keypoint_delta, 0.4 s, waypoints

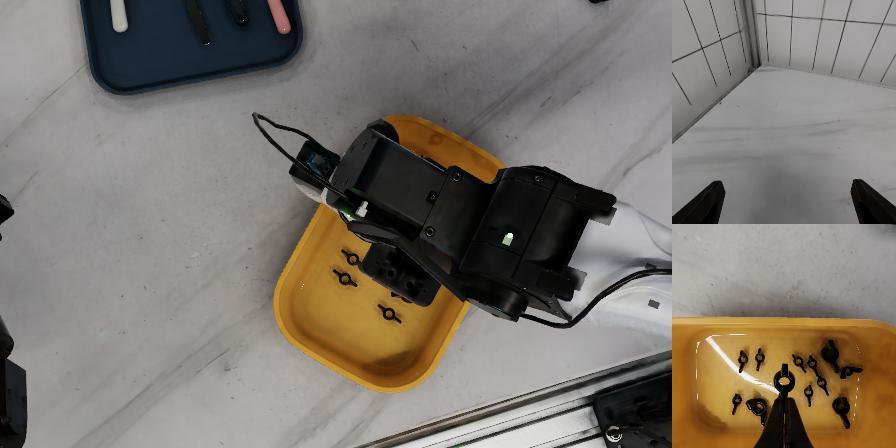R 39 680 97, -28 95 16, 49 0 87, 3. L -395 673 131, -57 32 76, 79 -3 61, 92. Camera 772, -1 99 15, 100 1 0

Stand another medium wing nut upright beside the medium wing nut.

R502491499499499505494499497 L500500500
